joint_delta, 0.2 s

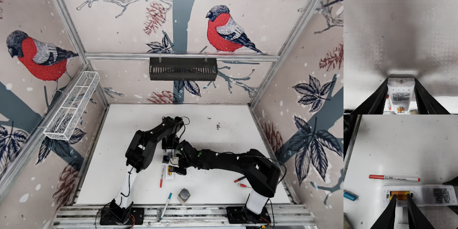R joints 52 105 59 -10 -21 -30, 216 72 46, 2 64 -77, 100 -3 1, 19. L joints -32 130 103 -68 4 -31, 342 75 15, -12 2 -99, -2 -100 -1, 49. Camera -99 85 884, 64 -2 -76, -1 -100 2

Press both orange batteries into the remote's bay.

R497519480525495501499 L498506496531507494457
